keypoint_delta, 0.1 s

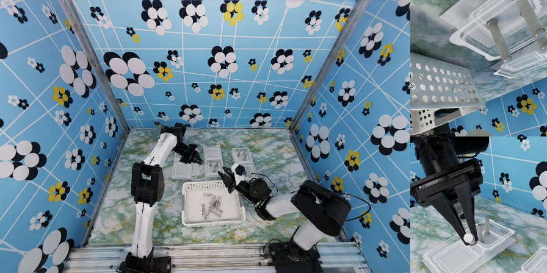R 88 699 402, -74 -3 67, 67 3 74, 30. L -19 736 475, 70 71 -13, 46 -30 84, 11. Camera 878, 1 75 66, 100 -1 0

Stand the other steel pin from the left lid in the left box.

R488500511498506496504506503 L508477493515480499529474516
